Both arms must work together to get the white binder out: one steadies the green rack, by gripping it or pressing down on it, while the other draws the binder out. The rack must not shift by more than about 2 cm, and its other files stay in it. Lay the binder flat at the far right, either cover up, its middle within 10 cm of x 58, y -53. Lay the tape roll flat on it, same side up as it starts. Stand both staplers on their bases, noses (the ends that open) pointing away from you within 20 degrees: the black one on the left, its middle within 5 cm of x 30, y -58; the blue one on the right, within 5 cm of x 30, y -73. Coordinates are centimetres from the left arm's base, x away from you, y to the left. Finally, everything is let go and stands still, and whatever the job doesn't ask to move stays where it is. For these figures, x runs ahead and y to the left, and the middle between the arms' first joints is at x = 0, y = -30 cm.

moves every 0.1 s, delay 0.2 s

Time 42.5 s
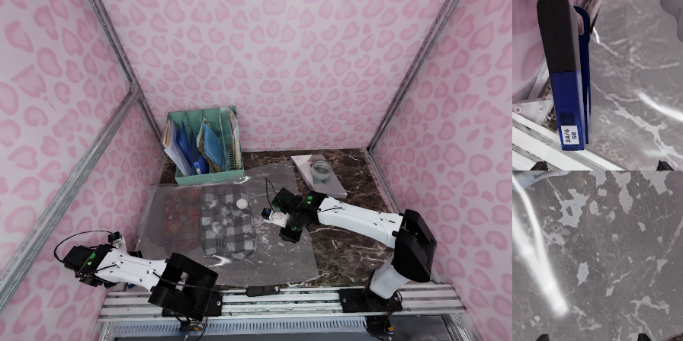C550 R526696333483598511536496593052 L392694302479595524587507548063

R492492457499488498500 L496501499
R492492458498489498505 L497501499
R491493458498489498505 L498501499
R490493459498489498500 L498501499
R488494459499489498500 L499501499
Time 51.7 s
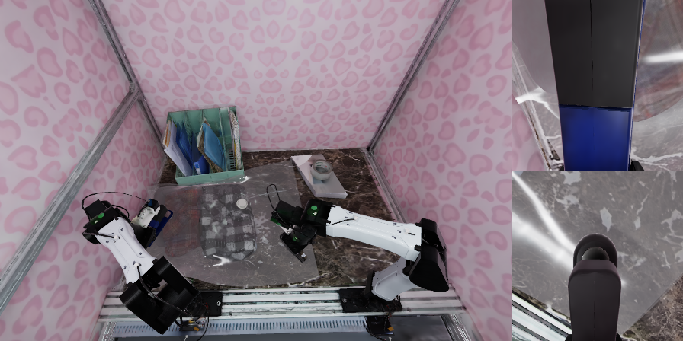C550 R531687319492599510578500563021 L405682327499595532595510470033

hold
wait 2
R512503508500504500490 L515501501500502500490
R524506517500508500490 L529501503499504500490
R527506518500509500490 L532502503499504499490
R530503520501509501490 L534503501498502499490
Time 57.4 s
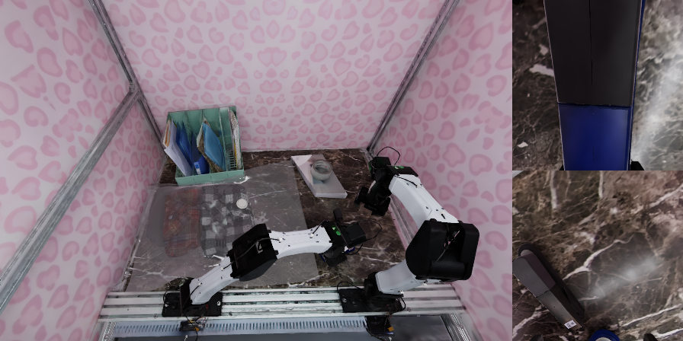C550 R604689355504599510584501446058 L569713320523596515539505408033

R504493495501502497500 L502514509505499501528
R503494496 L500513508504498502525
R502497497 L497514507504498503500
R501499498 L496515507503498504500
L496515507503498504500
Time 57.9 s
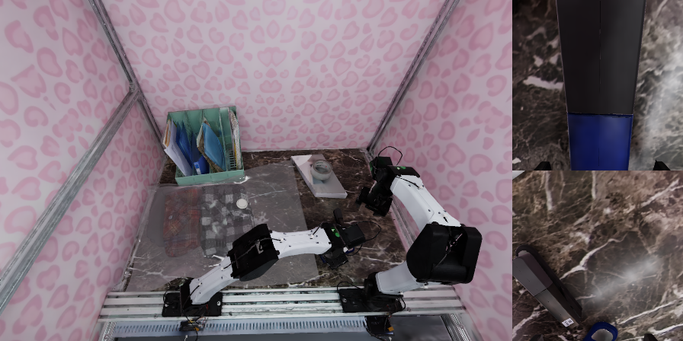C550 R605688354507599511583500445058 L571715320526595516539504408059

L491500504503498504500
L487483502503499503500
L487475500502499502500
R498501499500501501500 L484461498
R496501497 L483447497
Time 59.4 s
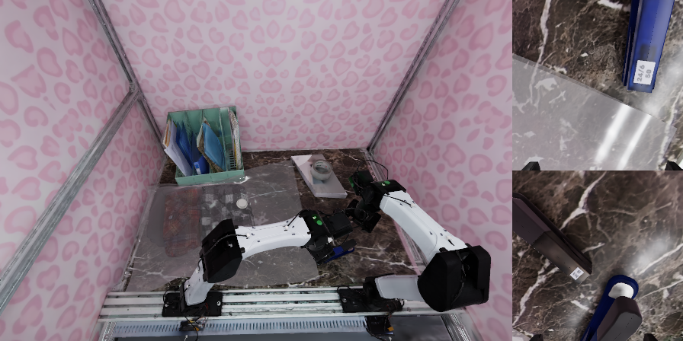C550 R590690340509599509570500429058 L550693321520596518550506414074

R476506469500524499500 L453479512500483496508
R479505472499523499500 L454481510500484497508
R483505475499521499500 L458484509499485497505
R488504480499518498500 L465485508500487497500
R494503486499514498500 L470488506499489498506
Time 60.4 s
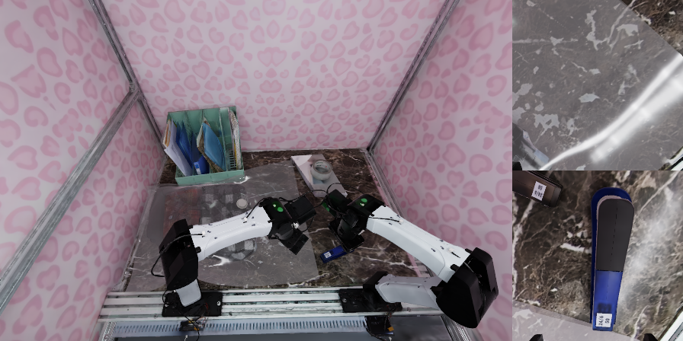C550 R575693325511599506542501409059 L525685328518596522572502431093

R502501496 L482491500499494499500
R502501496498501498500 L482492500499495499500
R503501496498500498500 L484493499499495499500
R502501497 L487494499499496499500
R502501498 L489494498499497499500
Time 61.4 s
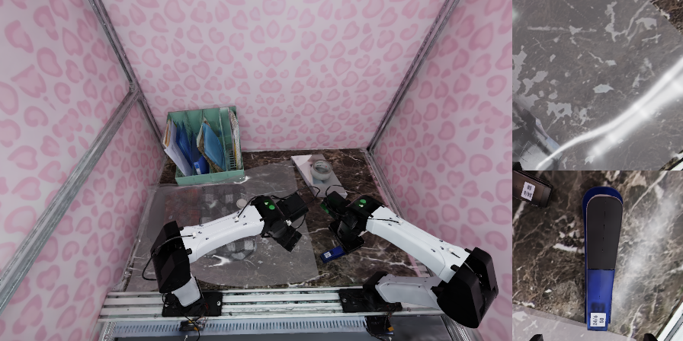C550 R575693324512599505540499409059 L520683329518596522576501435093

L498500499
hold
hold
hold
hold
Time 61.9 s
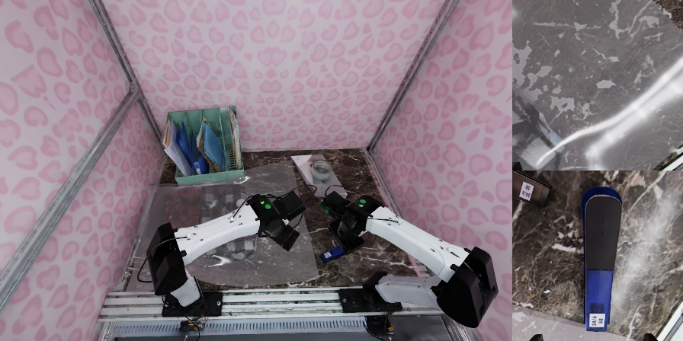C550 R575693323512599504540499409059 L518682328518596522577500436093

R495508498500501500500
R491516495
R486527492501503500500
R481533493502504501500
R480531496503505502500
R484528502504506504500
R488526506504506505500
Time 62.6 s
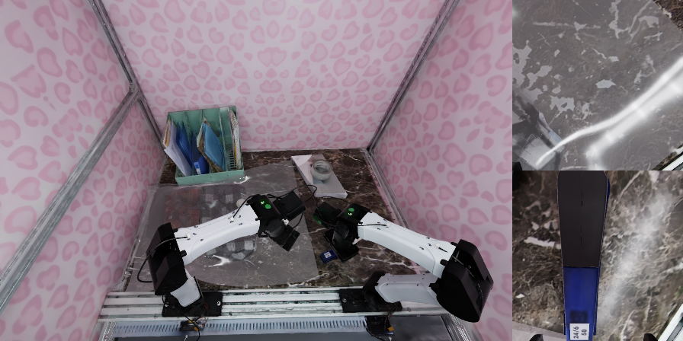C550 R572702318516599501541494409059 L518682328518596522577500436093

R491525507504504505500
R492525507503503504500
R493523508503502504500
R493521508503501504500
R493513508503501504500
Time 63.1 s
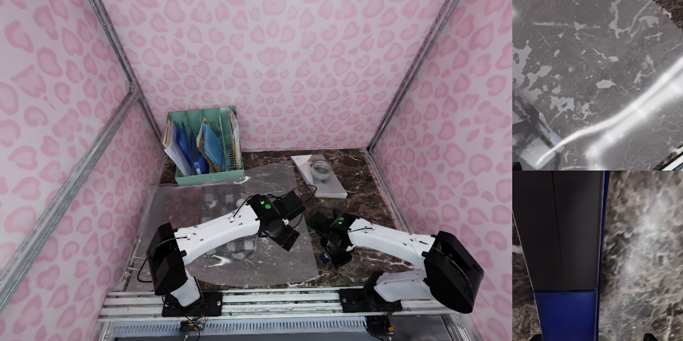C550 R571713318516599501538495408059 L518682328518596522577500436093

R493506507503501504500
R493501507503501504460
R495500505502501503460
R497500503501501502460
R498500502501501502468
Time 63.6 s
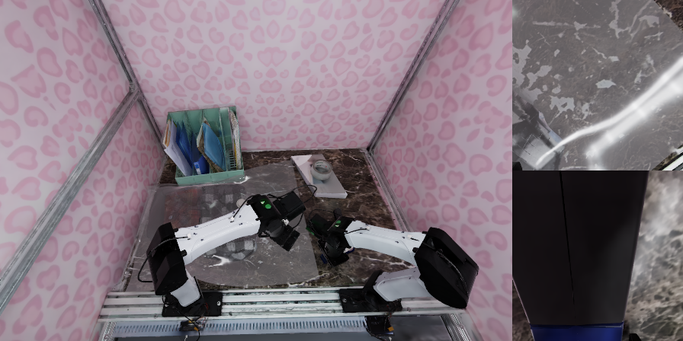C550 R570717319515599503538498408037 L518682328518596522577500436093

R498500502501501502468
R498500502501501501468
R497490502
R497481502
R498467502500499501490
R499455502500497501490
R507452501500489501490
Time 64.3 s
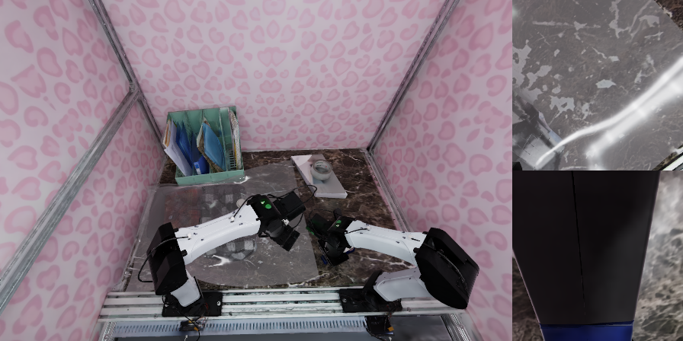C550 R569716319514599504538498407032 L518682328518596522577500436093

R517454499498483499490
R526459497497476497490
R529461498497472496490
R520472498497477497490
R512482497498483497490
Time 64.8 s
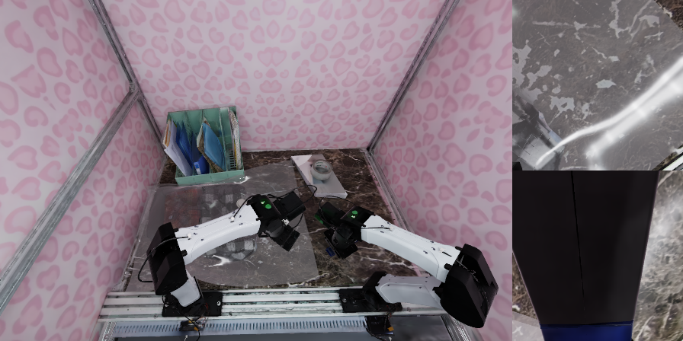C550 R572701322510599508548502412032 L518682328518596522577500436093

R504490497498489498490
R501492499499493499490
R500492501500495499490
R500491501501497500490
R499493502
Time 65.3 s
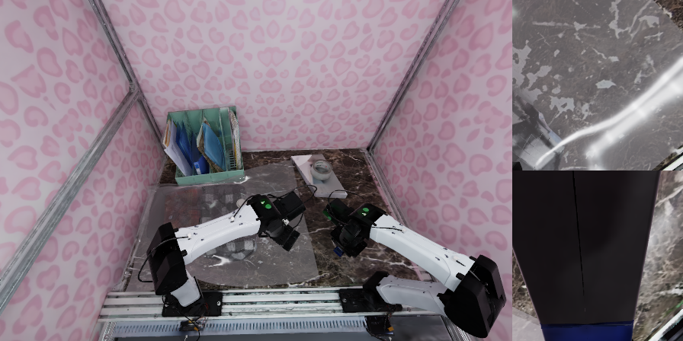C550 R576697321511599507561498421032 L519682328518596522577500436093

R499495501
R500497501
R500498501
hold
hold
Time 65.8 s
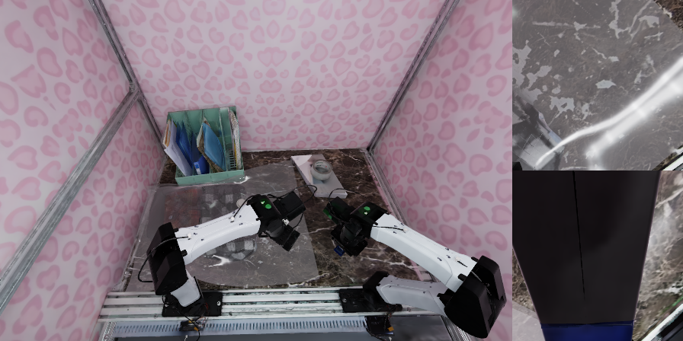C550 R576695321511599507563499422032 L519682328518596522577500436093

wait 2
R509500506500495500490
R517501511500491500490
R528502517500485500490
R532504520500479500490
R534507521500474500490
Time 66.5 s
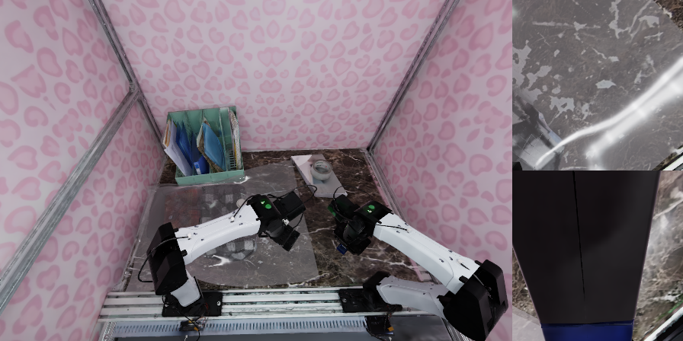C550 R580694323511599508564499423032 L519682328518596522577500436093

R533509520499471500490
R531511520499469501490
R529510522499468502490
R528511524499467502490
R528511526499467503490
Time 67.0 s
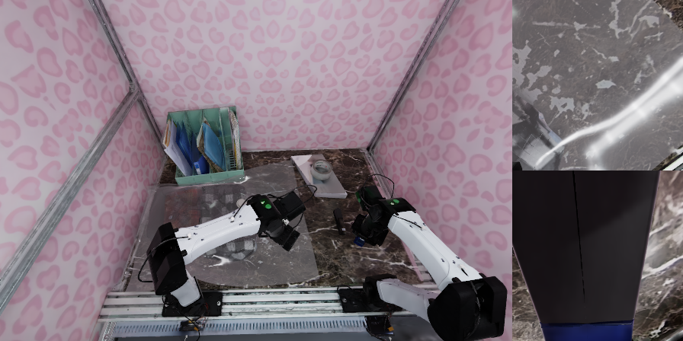C550 R597694329511599510579498438032 L519682328518596522577500436093

R528509529501467504490
R528505533503467504490
R528504536505468504490
R529505536505468504490
R528510534505470504490
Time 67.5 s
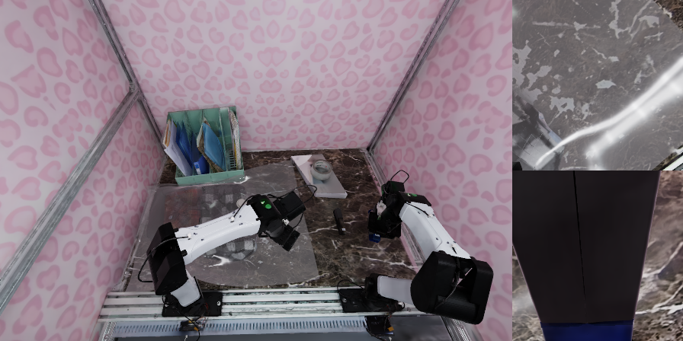C550 R612698335507600506594495465032 L519682328518596522577500436093

R528515533505472504490
R519526528506477504490
R511534524506482504490
R502539519506487504490
R497543513505492505490
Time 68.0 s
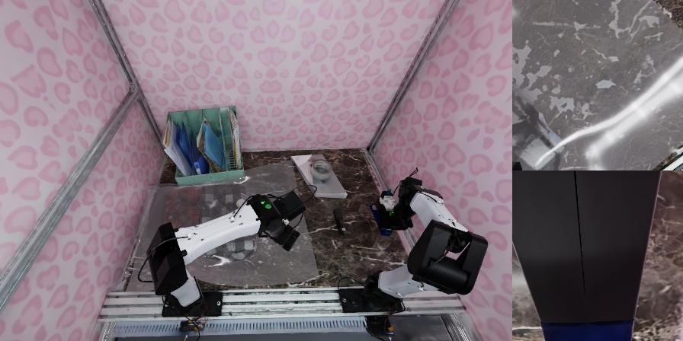C550 R625703343504600507600497493032 L519682328518596522577500436093

R495537509505495505490
R495529509505498505490
R495518510506499504490
R495512510506499504490
R494510507504499505528
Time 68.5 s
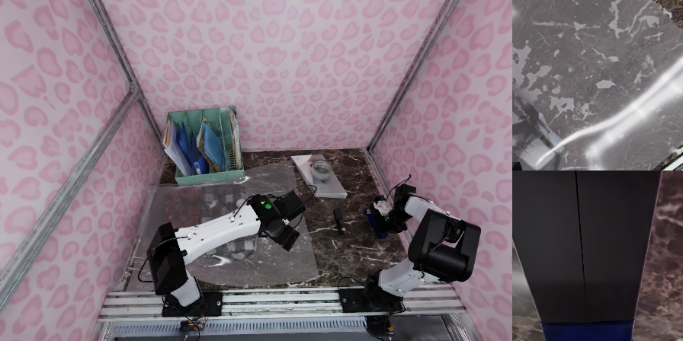C550 R627714344503600508600497501032 L519682328518596522577500436093

R493509504503499506528
R492509503502499506524
R491509501502499506500
R492509499501500505500
R494508498500500504500
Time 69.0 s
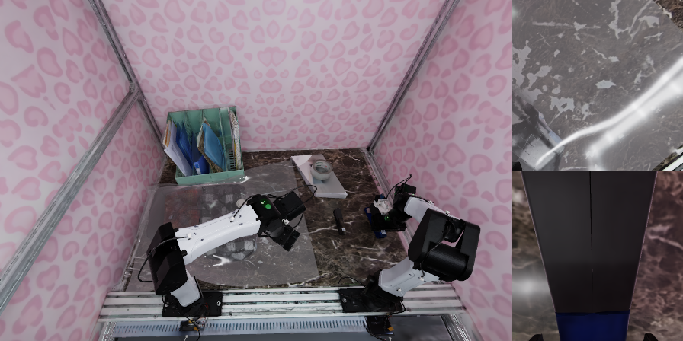C550 R627715347503599512600497501059 L519682328518596522577500436093

R497495497
R499482497
R500460494500500500505
R501440494501500499505
R501426493502500499524
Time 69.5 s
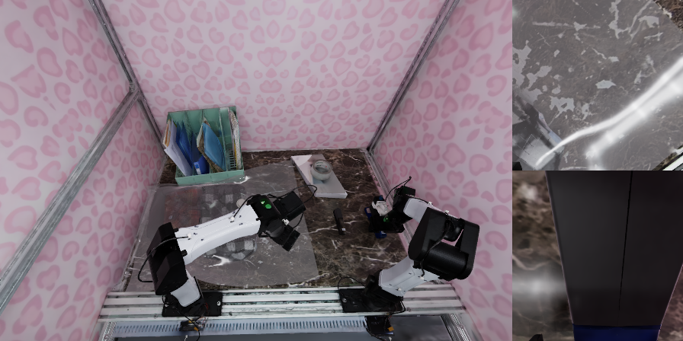C550 R625716346498599512600501501060 L519682328518596522577500436093

R499425487500500500521
R496443482496500501521
R494459480495499501510
R493477482495499501506
R495486486496499501500
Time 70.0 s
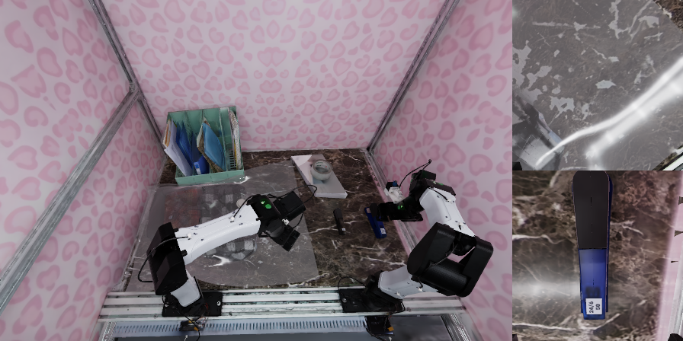C550 R627692347501599517600499501090 L519682328518596522577500436093

R498488492
R500488496
R501489498
R501490498
R501491499
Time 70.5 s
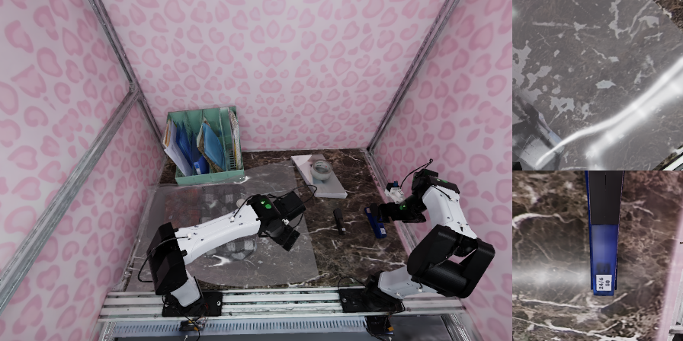C550 R626689343498599512600502502093 L519682328518596522577500436093

R500493499
R500496499
hold
hold
hold
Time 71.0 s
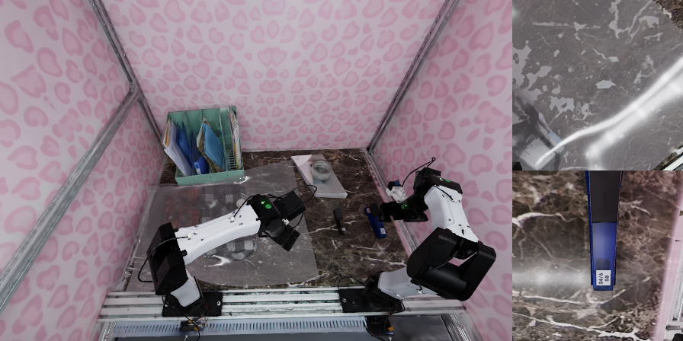C550 R626687343498599513600501502093 L519682328518596522577500436093

hold
hold
hold
hold
hold
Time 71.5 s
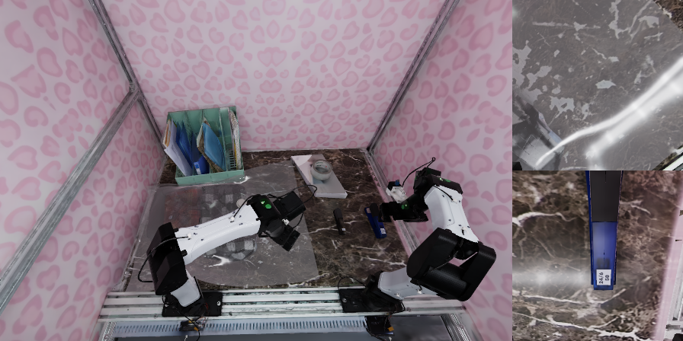C550 R626687343499599513600501502093 L519682328518596522577500436093

hold
hold
hold
hold
hold
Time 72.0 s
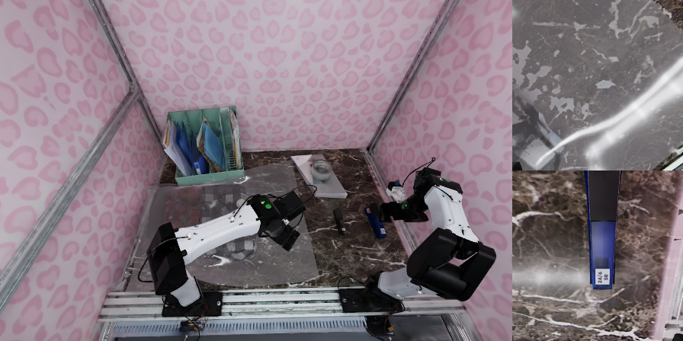C550 R626687343499599513600501502093 L519682328518596522577500436093

hold
hold
hold
hold
hold
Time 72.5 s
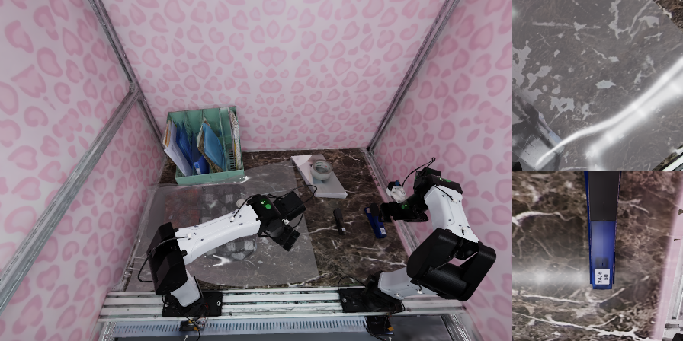C550 R626687343499599513600501502093 L519682328518596522577500436093

done
